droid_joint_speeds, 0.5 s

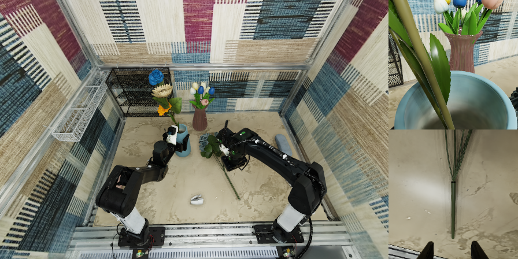R joints 37 100 88 -77 0 15, 259 -112 133, 0 0 -100, 37 -93 0, 37. L joints -19 97 38 55 7 0, 440 134 176, 90 -43 -7, -43 -90 1, 78. Camera -85 59 870, 62 0 -78, -2 -100 -2

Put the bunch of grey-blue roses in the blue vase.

[0.00, 0.00, 0.00, 0.00, 0.00, 0.00, 0.69, -0.01, -0.12, 0.06, -0.17, 0.00, 0.00, 0.59]
